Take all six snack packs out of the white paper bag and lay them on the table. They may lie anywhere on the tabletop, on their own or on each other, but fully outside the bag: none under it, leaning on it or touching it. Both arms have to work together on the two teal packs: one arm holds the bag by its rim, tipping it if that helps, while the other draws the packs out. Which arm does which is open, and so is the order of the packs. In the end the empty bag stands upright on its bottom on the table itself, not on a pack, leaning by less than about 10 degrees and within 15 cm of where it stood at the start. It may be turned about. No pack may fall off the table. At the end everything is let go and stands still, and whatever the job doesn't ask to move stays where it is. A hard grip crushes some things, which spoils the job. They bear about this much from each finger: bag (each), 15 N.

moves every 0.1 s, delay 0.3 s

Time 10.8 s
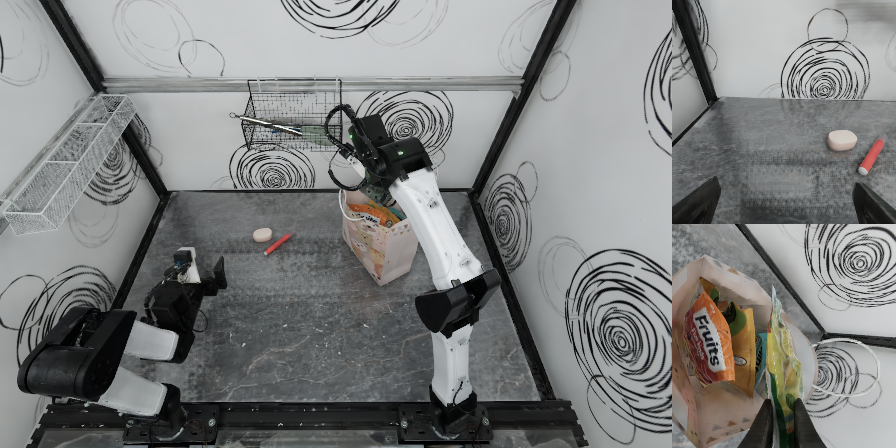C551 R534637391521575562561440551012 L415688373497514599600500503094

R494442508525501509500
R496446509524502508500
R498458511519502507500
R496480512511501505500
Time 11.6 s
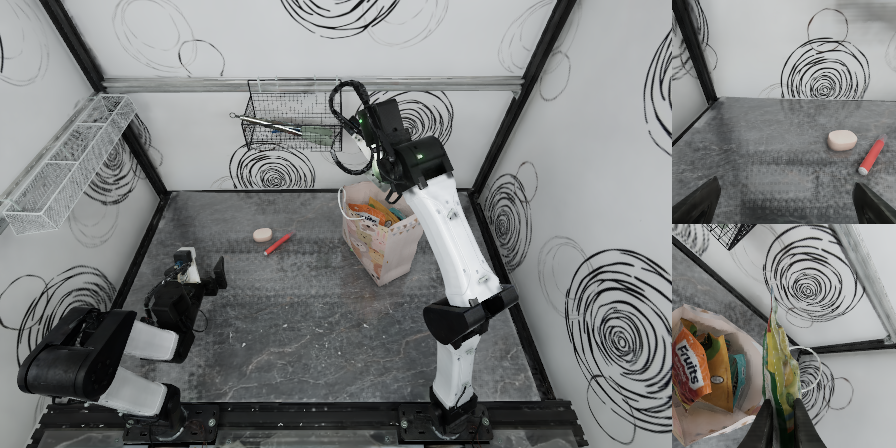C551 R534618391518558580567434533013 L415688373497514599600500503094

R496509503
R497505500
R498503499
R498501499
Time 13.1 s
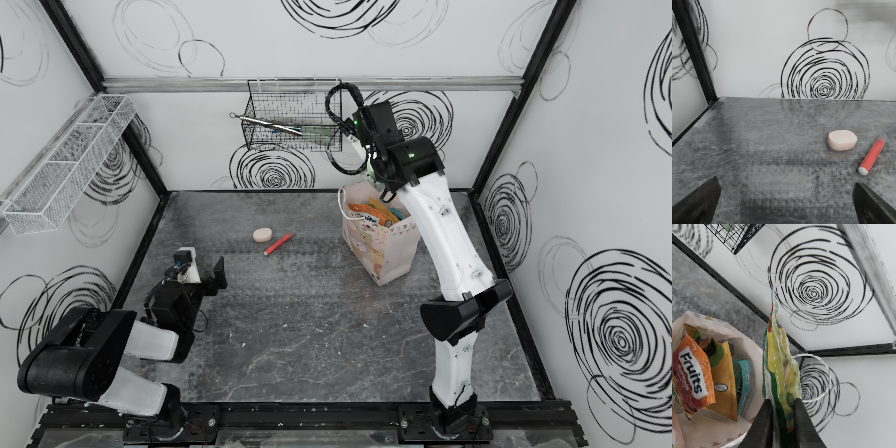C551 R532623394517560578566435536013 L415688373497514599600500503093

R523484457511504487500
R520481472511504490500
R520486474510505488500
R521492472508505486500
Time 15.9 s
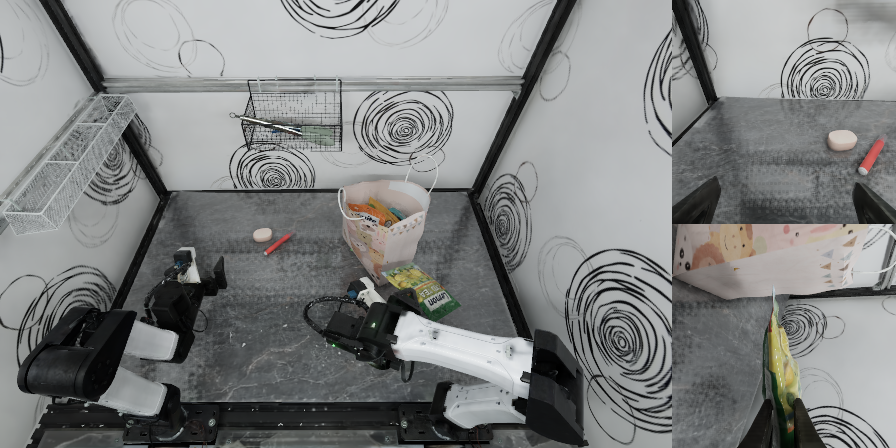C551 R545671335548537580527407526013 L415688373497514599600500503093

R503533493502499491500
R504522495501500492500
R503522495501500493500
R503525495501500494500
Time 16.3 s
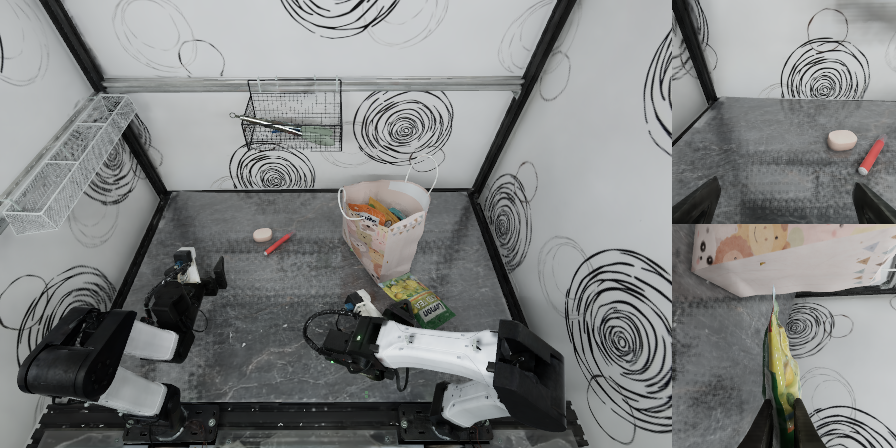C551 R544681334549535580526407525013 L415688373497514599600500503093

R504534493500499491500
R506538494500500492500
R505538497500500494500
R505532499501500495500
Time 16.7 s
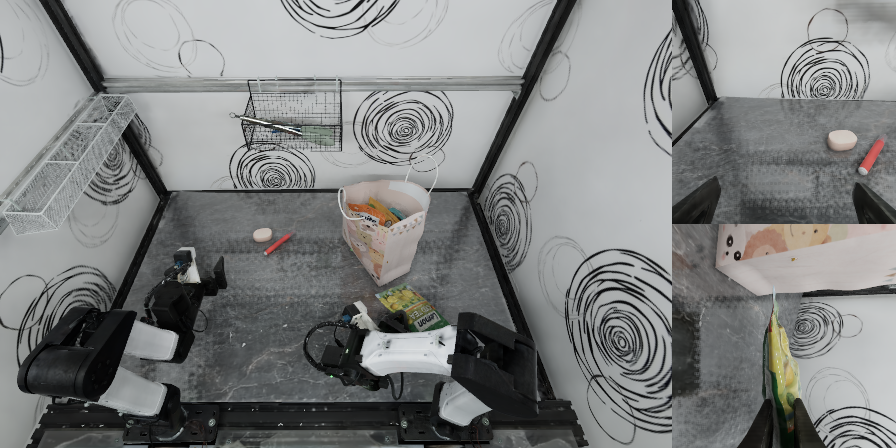C551 R543692332549534580525406524013 L415688373497514599600500503093

R505526499500499494500
R504520500500499494500
R505510499500499493526
R507503499500499492526
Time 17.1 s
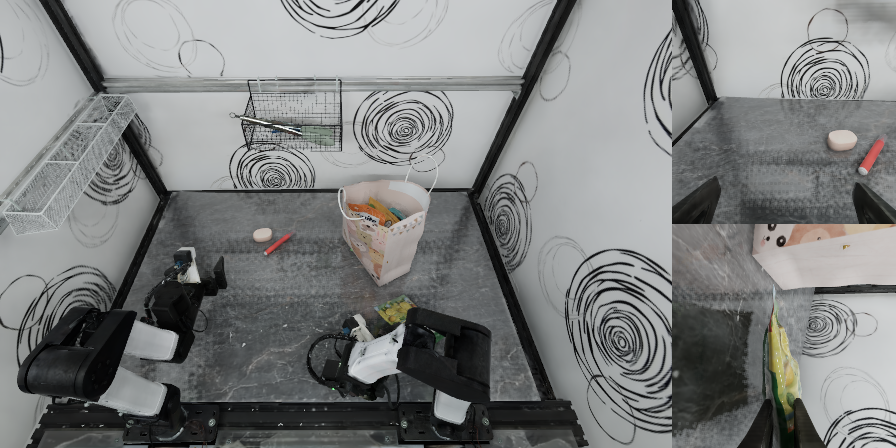C551 R543705331550534580526406524012 L415688373497514599600500503093

R508497499500499491515
R510494498499499490500
R505491492499499489500
R501488486499499489500
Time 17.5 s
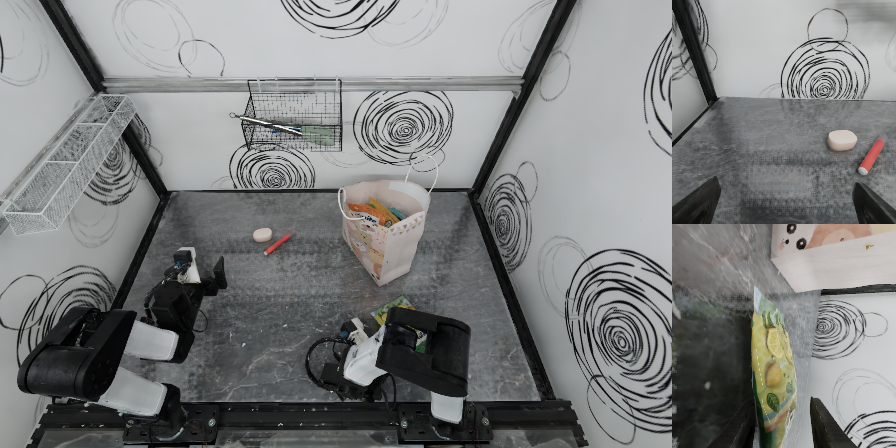C551 R542709332549535580528407523038 L415688373497514599600500503093

R492479477498499489500
R488471471498501491500
R494453475498503491500
R505438482498504489500
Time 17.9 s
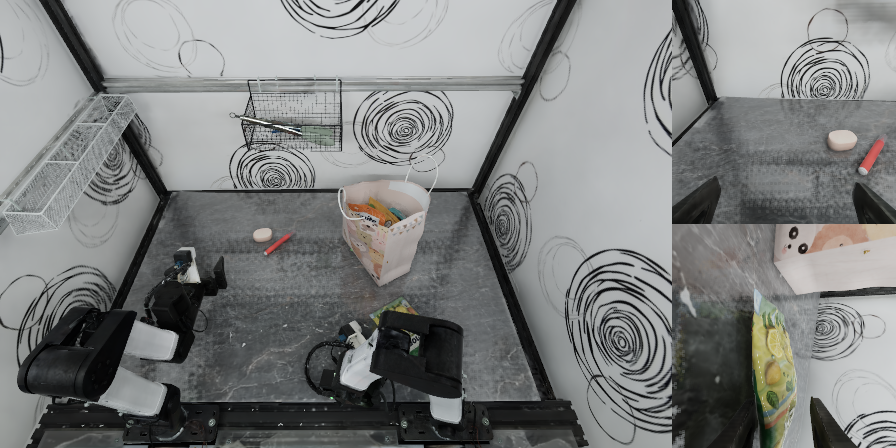C551 R539709329547534582527407523038 L415688373497514599600500503093

R517433498497505494500
R520433509496504499500
R521441520494503503500
R519448526492500504500
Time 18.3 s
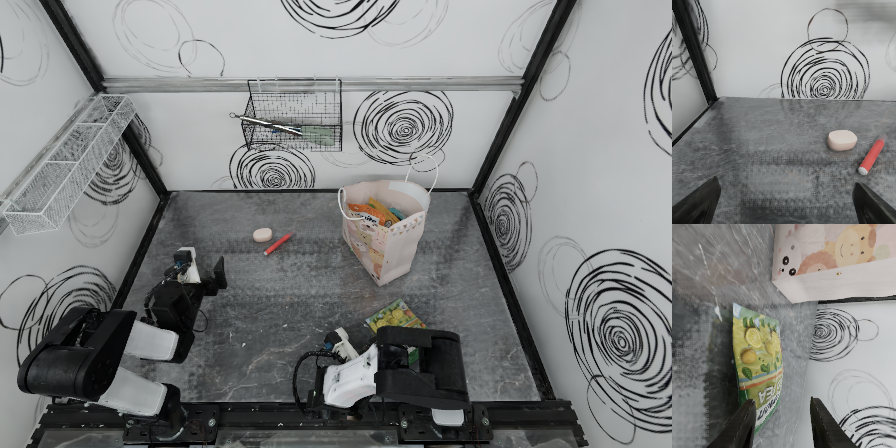C551 R532697323544537582532408524038 L415688373497514599600500503093

R515453530492497506500
R510456531492495509500
R506460531492494510500
R503463531491493512500
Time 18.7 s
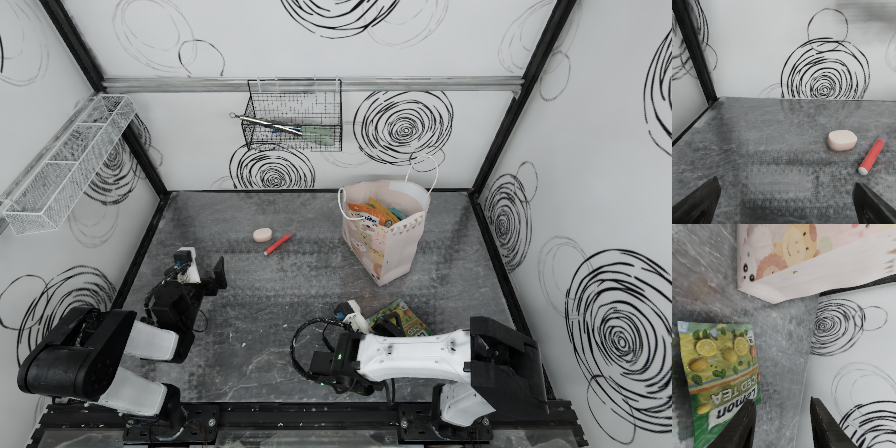C551 R537681330541549577552418524038 L415688373497514599600500503093

R500465530490492513500
R498465530490491516500
R496465532491491518500
R495466532491490520500
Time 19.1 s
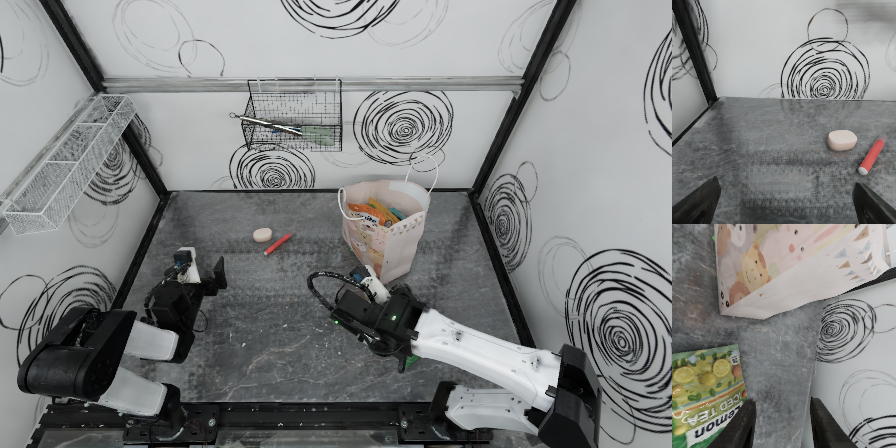C551 R541668341532558575567430526038 L415688373497514599600500503093

R493467535492490522500
R491469538492490523500
R488471543492490524500
R487471546492490525500
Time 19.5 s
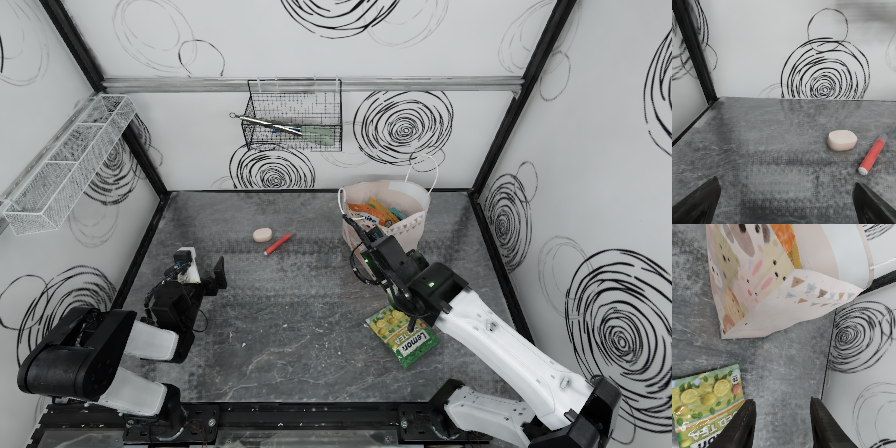C551 R544656352519568571580448528038 L415688373497514599600500503093

R486474543493490523500
R486479537494490521500
R487484529493490518500
R489490517494492513500
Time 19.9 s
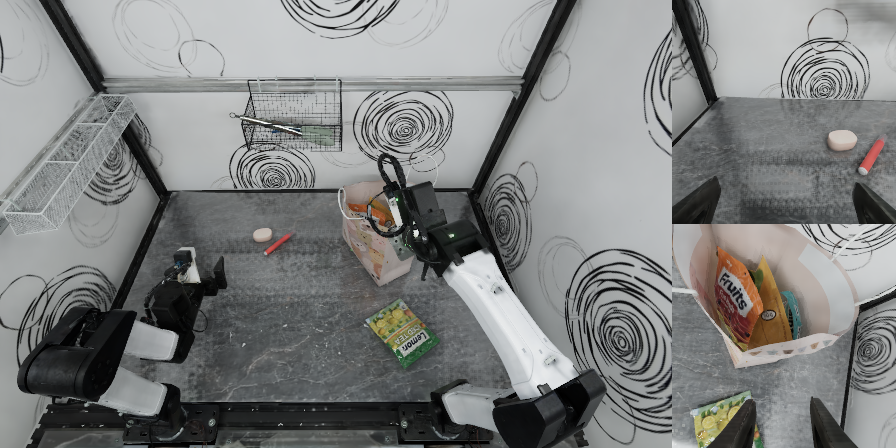C551 R545646370501573568591470530038 L415688373497514599600500503093

R491491513495493511500
R492493509495494510500
R494491511496495509500
R496493511496496508500
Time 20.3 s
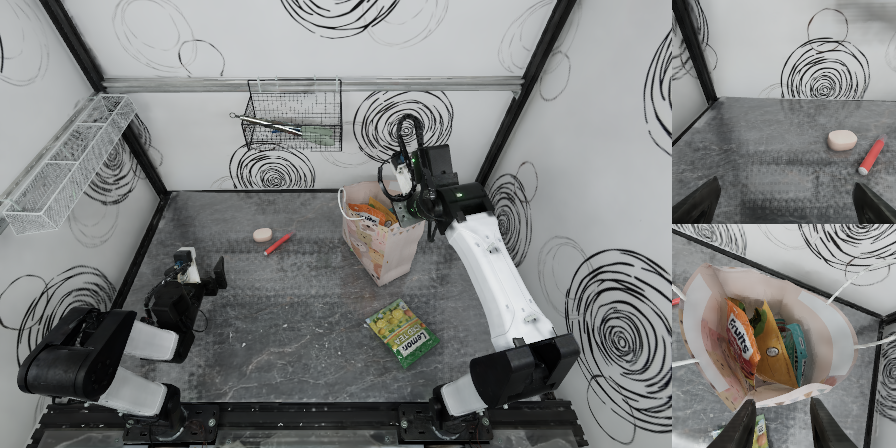C551 R543641379488574566593485534038 L415688373497514599600500503093

R496495508496496507500
R497496505496497506500
R497496504497497506500
R498496504497498506500
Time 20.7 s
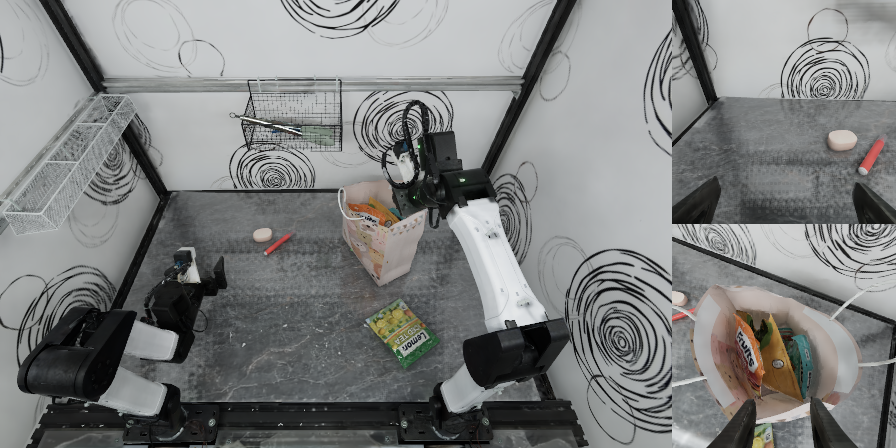C551 R542639384481574564593492537038 L415688373497514599600500503093

R498496505497498506500
R498497505497498505500
R498499502497498504500
R498500499497498503500
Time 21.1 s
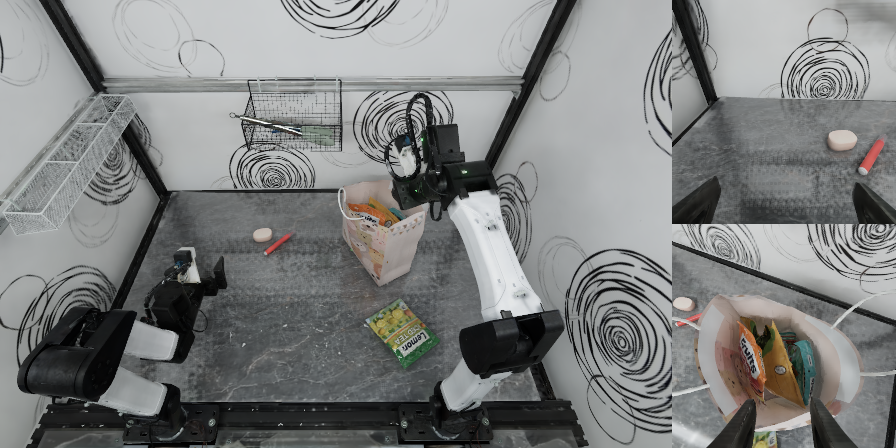C551 R542637387478574564593496537038 L415688373497514599600500503093

R498500497497498502500
R499499498498498502500
R499500498498498502500
R499500498498498502500
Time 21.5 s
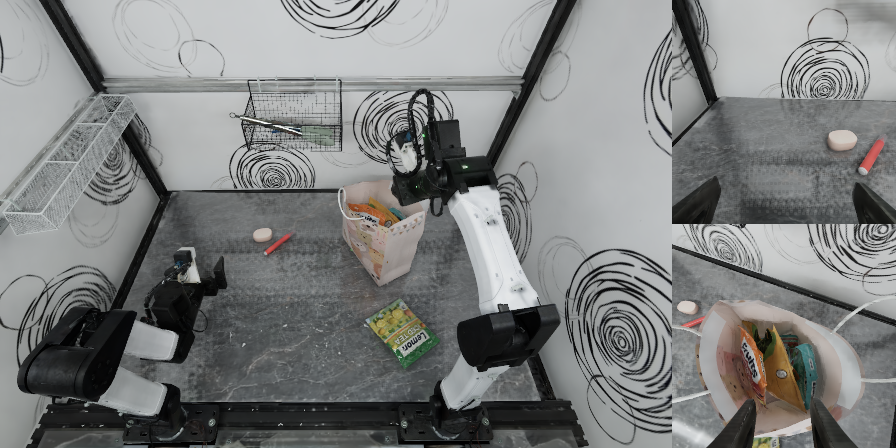C551 R542637388477574563593498537038 L415688373497514599600500503093

hold
hold
hold
hold
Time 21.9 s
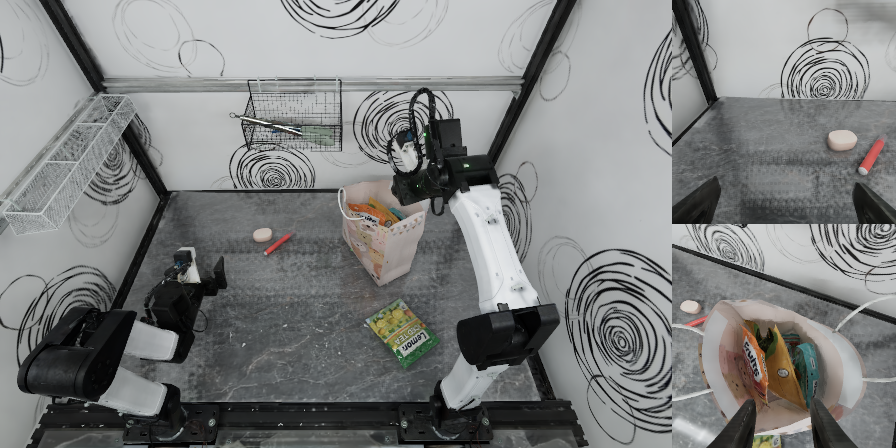C551 R542637387475574562593500538038 L415688373497514599600500503093

hold
hold
hold
R496505505499497499495
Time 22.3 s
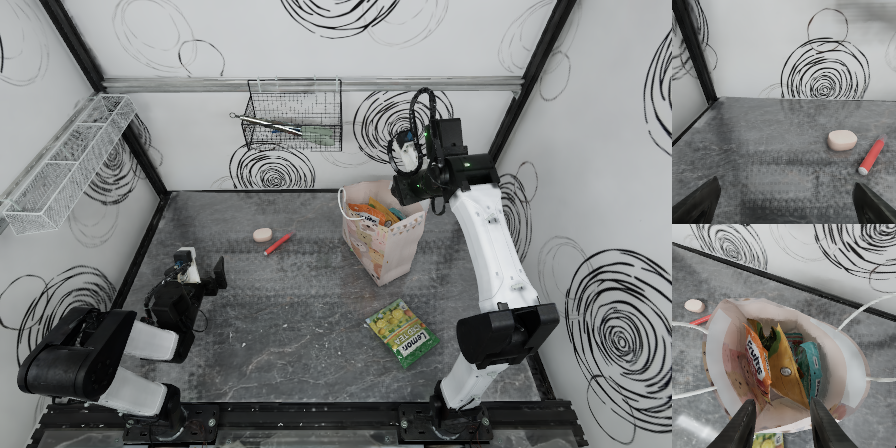C551 R541637387474575561592501539038 L415688373497514599600500503093

R491509509498494499495
R482519515495488499494
R475526518492483499494
R480520512493485499500
R478523509492484499500
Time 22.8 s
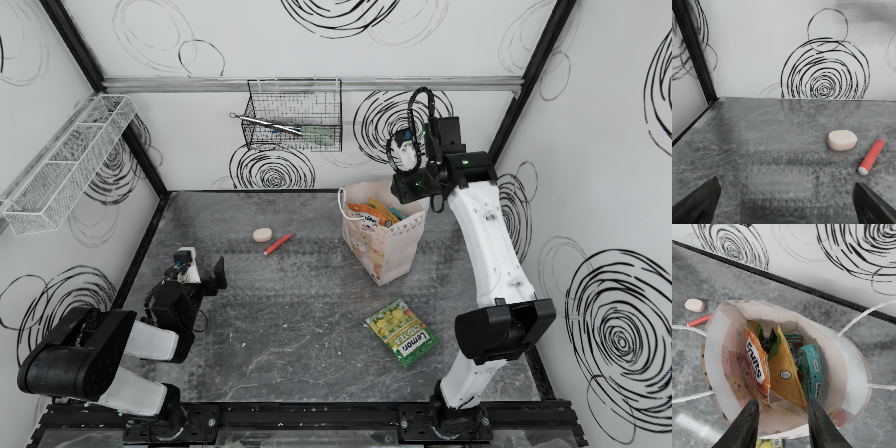C551 R540639390472576559591501542032 L415688373497514599600500503093

R476525505491483499500
R478532501487485499500
R483543495483488499500
R489539488483492499500
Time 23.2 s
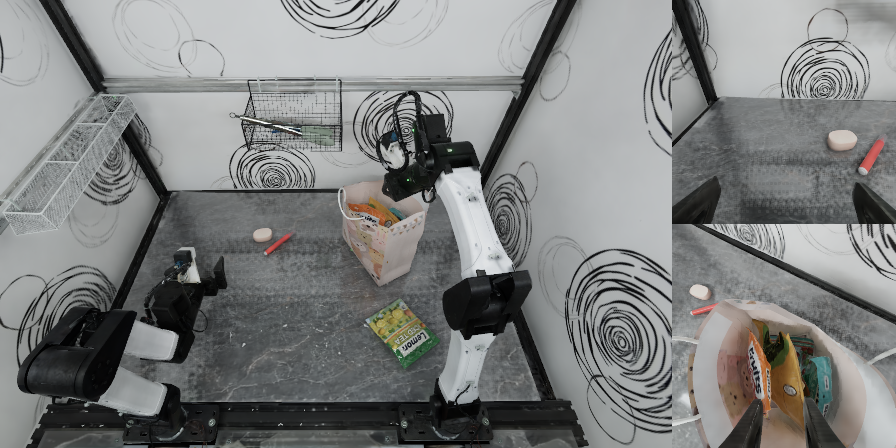C551 R535646396465580549584503554028 L415688373497514599600500503093

R493533485485495499500
R494525485488497499500
R494523487490498499500
R494523488490498499500
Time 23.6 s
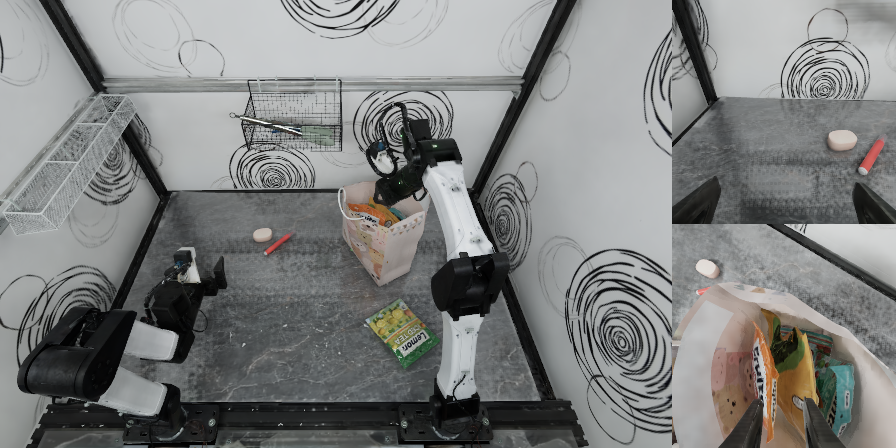C551 R532658397463587533579511560028 L415688373497514599600500503093

R494525489490498499500
R495523490491498499500
R495522490491498499500
R495521490491498499500
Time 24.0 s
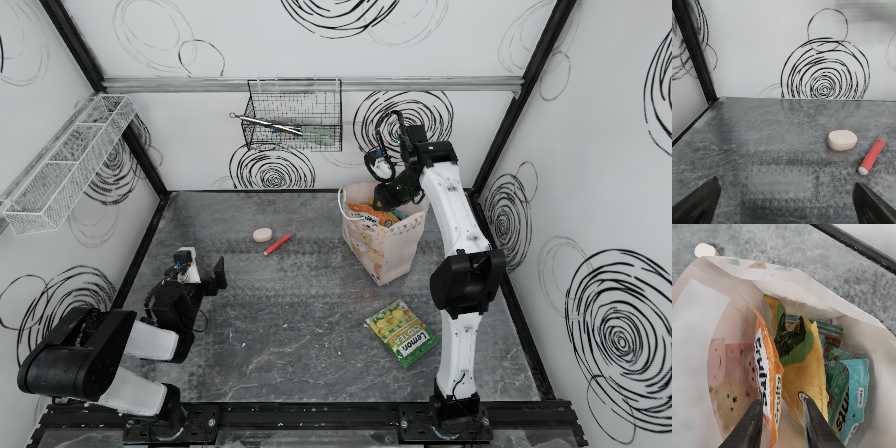C551 R532661395463589528579514559028 L415688373497514599600500503093

R495520491492498499500
R495520490492498499500
R495519490492499499500
R495517491493499499495
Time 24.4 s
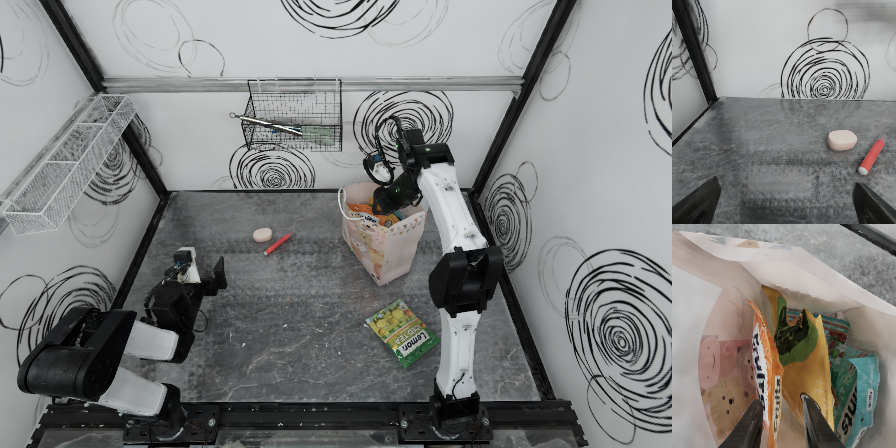C551 R532665395464590525579516559028 L415688373497514599600500503093

R495514492494499500495
R496513492494499500494
R496512492495499500494
R496511493495499500494
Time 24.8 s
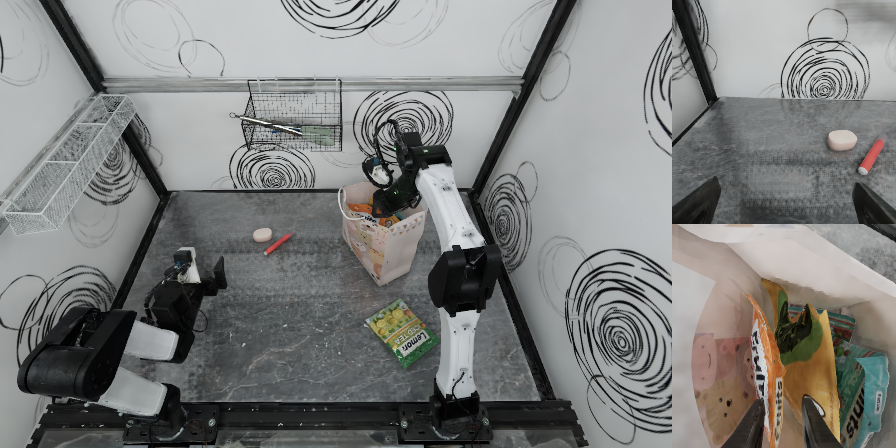C551 R532667394464591522579517559024 L415688373497514599600500503093

R496511493495499500500
R497506495497499500500
R497505495
R498503496
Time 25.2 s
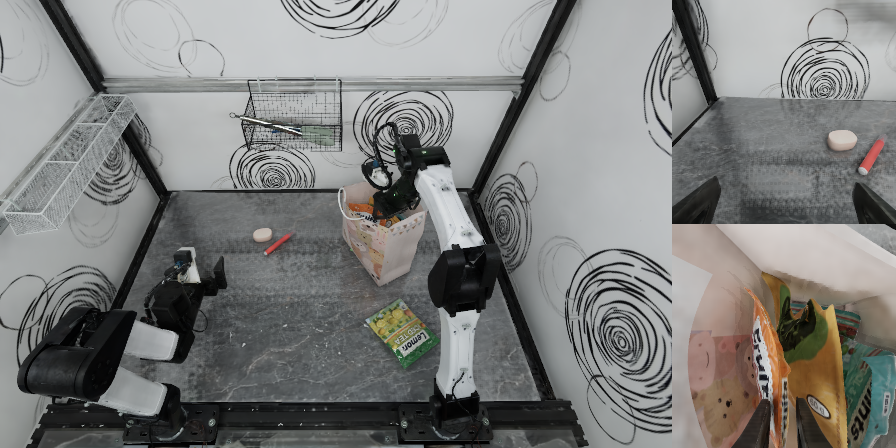C551 R531668393464591520579518559017 L415688373497514599600500503093

R499501498
hold
hold
hold
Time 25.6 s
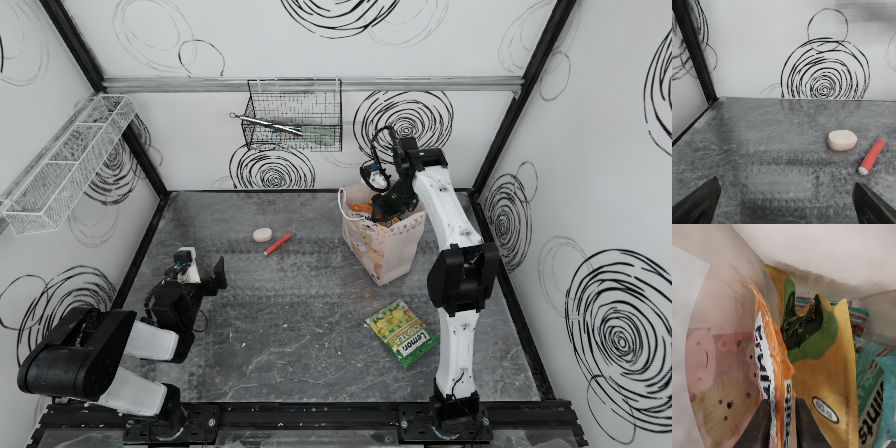C551 R531670392464592518578519559017 L415688373497514599600500503093

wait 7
R500499501500500500493
R500499501500500500493
hold
hold
hold
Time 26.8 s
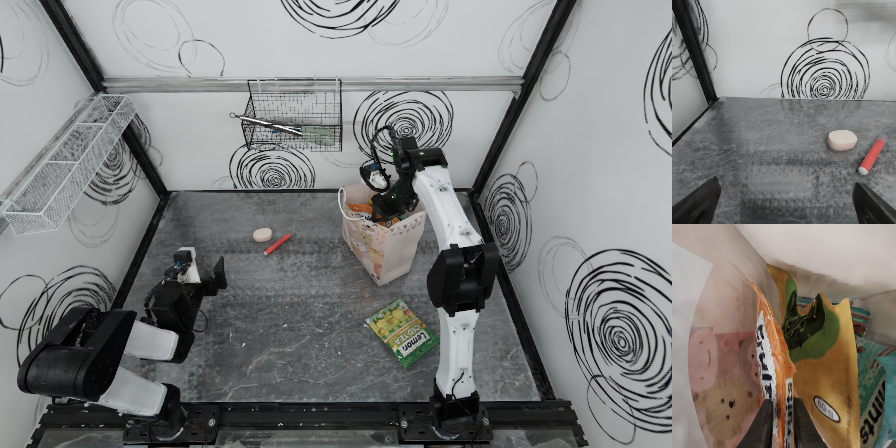C551 R530670392464592517578520559012 L415688373497514599600500503093

hold
R502493501502500500500
R503486501504500500500
R506472502508500501500
R508460503511500501500
R511443504518500502500
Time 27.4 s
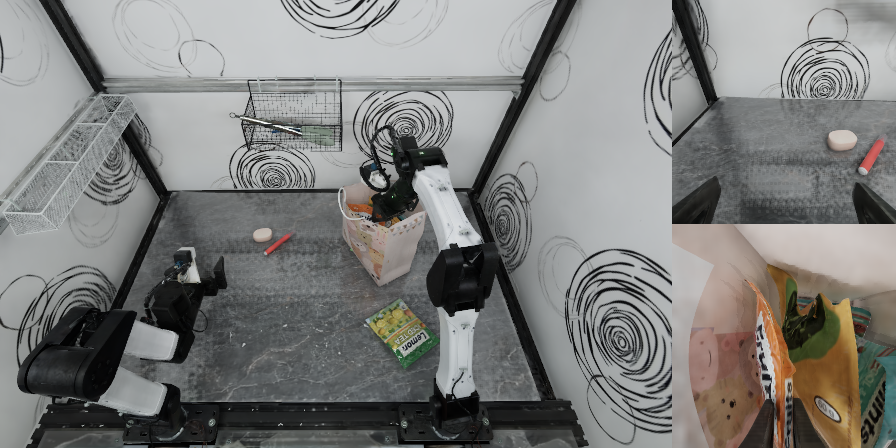C551 R530669392464592517578520559012 L415688373497514599600500503093

R515430505523500503500
R513421502527500504500
R509411498532499505500
R505426497527499504500
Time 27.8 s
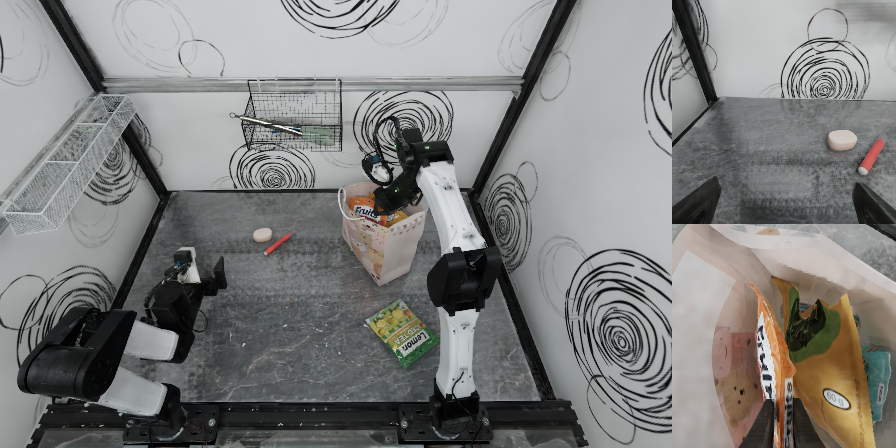C551 R532661393463590524578516560012 L415688373497514599600500503093

R502428496527499505500
R500432498527499505500
R500429500529499505500
R501421498532499506500
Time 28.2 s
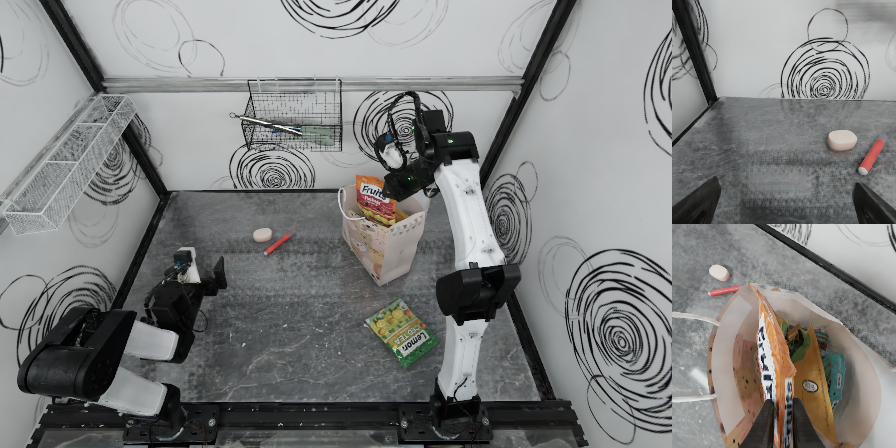C551 R535642392460581543578505562011 L415688373497514599600500503093

R501416496534499506500
R501414496535499506500
R501433498527500504500
R500454500519500503500
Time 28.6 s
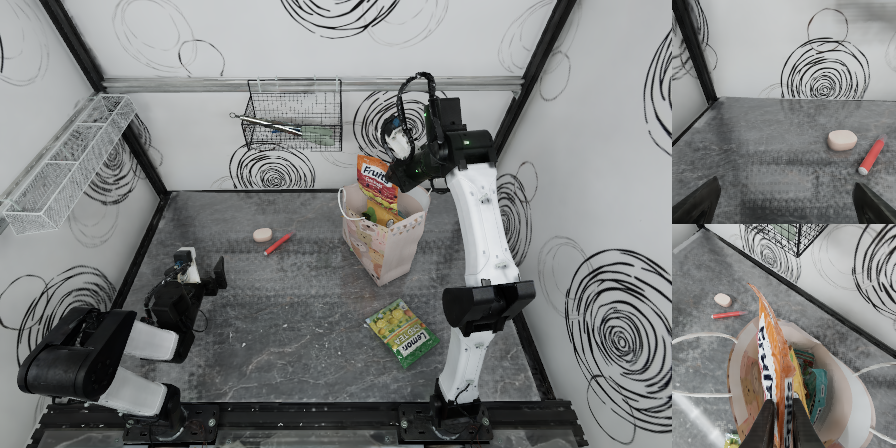C551 R535626391457569559578495562011 L415688373497514599600500503093

R501470502513500502500
R501476502511500502500
R501476502511500502500
R501476502510500502500
